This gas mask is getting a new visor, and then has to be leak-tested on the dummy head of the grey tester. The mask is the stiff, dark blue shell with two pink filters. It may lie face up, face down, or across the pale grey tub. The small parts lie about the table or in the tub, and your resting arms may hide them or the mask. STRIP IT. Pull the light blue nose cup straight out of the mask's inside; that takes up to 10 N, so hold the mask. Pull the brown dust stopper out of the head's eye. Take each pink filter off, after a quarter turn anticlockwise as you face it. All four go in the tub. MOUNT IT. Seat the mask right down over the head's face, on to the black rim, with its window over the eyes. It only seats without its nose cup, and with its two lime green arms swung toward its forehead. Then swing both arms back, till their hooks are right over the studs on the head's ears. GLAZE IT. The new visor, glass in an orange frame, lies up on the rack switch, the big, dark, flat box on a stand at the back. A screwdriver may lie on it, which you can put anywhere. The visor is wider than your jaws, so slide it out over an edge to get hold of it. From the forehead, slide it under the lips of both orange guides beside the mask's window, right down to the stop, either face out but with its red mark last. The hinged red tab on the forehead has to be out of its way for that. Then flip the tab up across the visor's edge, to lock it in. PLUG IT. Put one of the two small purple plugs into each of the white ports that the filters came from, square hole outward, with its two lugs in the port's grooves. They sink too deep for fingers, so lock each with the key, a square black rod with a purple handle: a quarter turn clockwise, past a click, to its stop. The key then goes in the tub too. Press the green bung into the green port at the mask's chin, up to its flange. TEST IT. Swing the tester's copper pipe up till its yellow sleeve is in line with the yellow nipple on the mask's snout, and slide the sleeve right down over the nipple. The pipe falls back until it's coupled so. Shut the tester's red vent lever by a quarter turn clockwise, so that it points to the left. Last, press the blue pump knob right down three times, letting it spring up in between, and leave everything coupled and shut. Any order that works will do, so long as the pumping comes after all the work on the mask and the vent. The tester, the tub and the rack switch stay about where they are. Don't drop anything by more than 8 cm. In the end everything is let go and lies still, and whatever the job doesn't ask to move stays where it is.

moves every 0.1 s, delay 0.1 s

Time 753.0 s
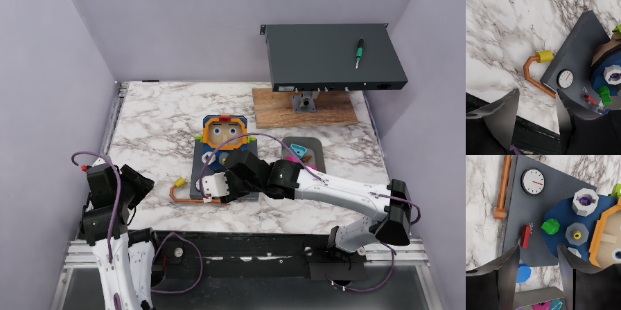C560 R494691336439574528478450584045 L432688331495570572570452552044

R464506511504492488500 L466490491500481509500
R471507507504493490500 L469488495501483509500
R475513506503493489500 L469489494501485510500
R476515506503492489500 L468490493500485510500
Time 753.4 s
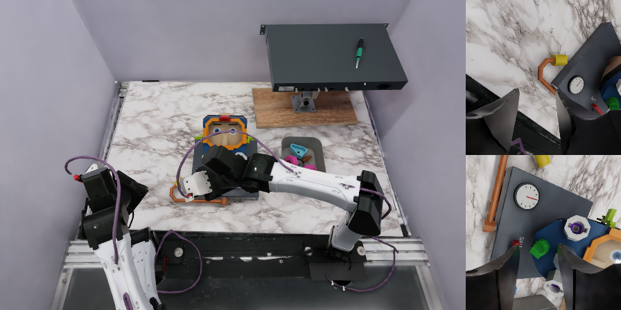C560 R483693339444579526468450581045 L427690327485573566564456563044

R467516509504492489500 L465491490499483511500
R474516507503493490500 L470490493500486510500
R477521505503493489500 L472490492499487510500
R478523505503493489500 L470491490499486511500
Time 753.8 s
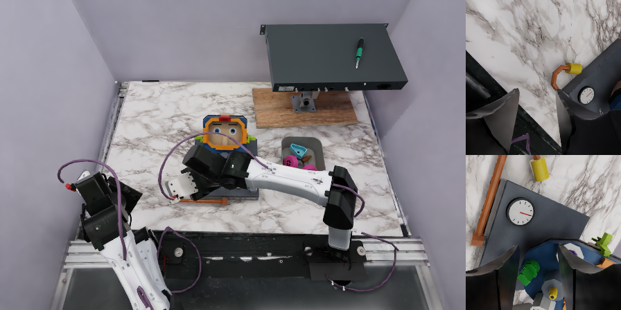C560 R473699342449582525460451578045 L422692323474576559556462573044

R472524508504493490500 L465492487497483512500
R478521506503494491500 L467491490498486512500
R481526504503494490500 L468493490497487511500
R481527504503494490500 L467494488496487511500
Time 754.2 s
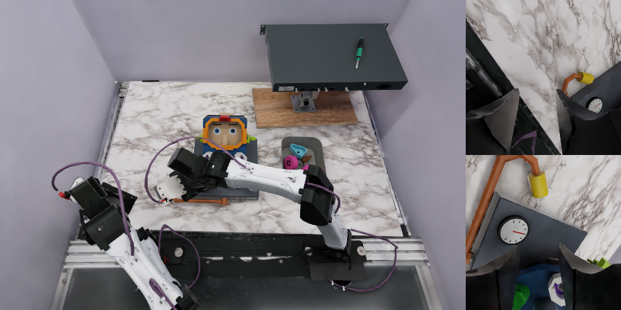C560 R464706345453585524452453574045 L417693318465578552548467581044

R476526506503493491500 L465496486495485511500
R481524504502494492500 L469496488496487510500
R488525502502495491500 L472497490495489509500
R493521501501496492500 L473497491496490509500
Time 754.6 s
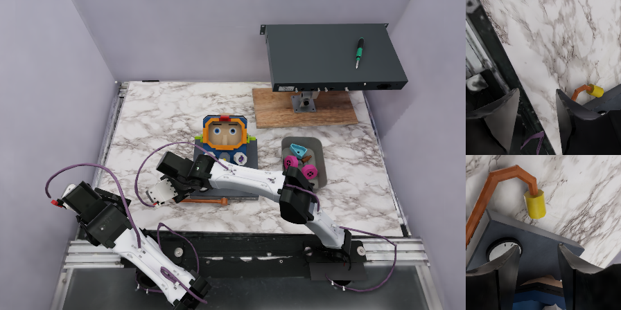C560 R457714347457587524446454571045 L413694314457579544539472588044

R491516501502496494500 L472497491496490509500
R492515501501496494500 L472496491496490509500
R495515500501497494500 L472494493497490509500
R497513499501497494500 L474493495497492509500
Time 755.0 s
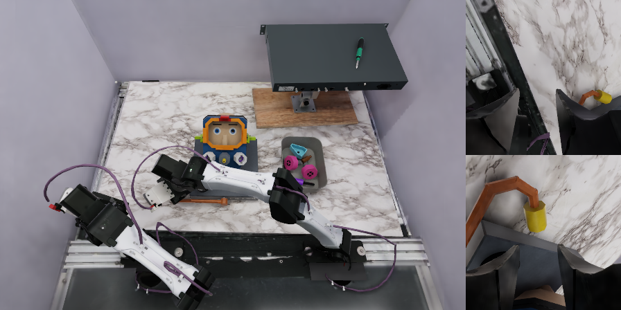C560 R453719349459588524443455569045 L411696312453580538534476591044

R498512499501497495500 L474493496498492509500
R498510498501497495500 L474493496498492509500
R498510499501498495500 L473493496498492509500
R497509499501498495500 L473492496498492509500
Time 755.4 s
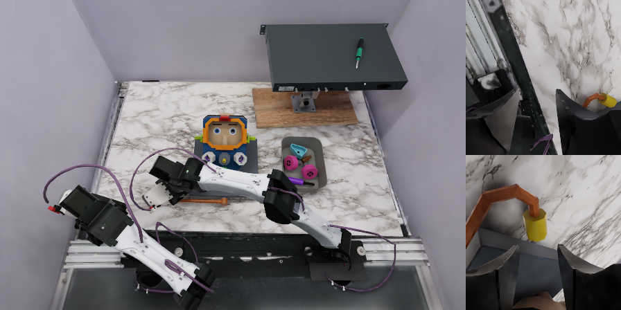C560 R451722349461589524441456567045 L410697310452580535532479592044

R500509498500498495500 L474491497499493509500
R502507497500498495500 L475490499499494509500
R505505496500498496500 L475490500500494509500
R504503497500499497500 L476490501500495509500
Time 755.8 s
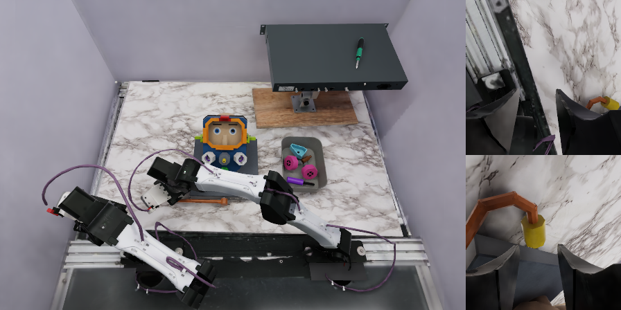C560 R450724349462589524440456567045 L409697309451581533530480593044

R504502497500499497500 L476490501500495509500
R504502497500499497500 L479490502500496508500
R503502497500499497500 L483491502501497507500
R503502498 L488492502501498506500
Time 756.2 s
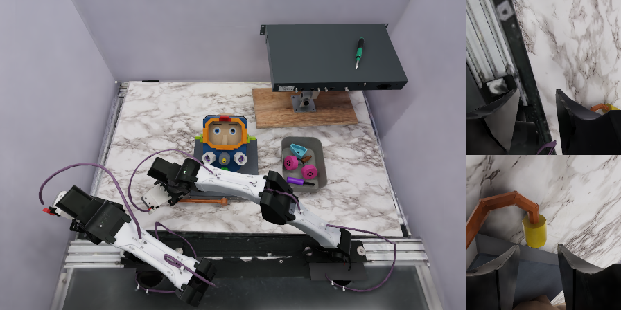C560 R450724349462590524439457566045 L405697309447579530528483594044

R502501499 L493493502502499504500
L497496501
L500497501
L502498501
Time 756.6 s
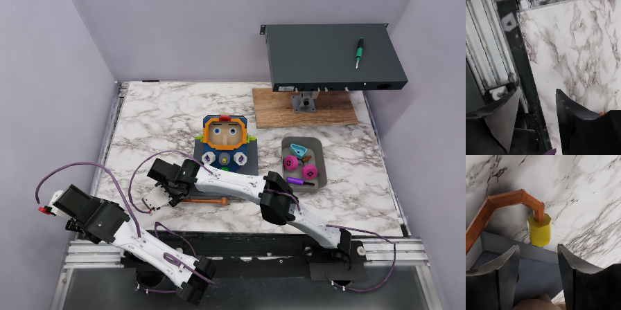C560 R451724348464590523437458566045 L403695309443577529527483595044

L503499502
L503499502
L502499502
L502499501
L502499501
L502499501
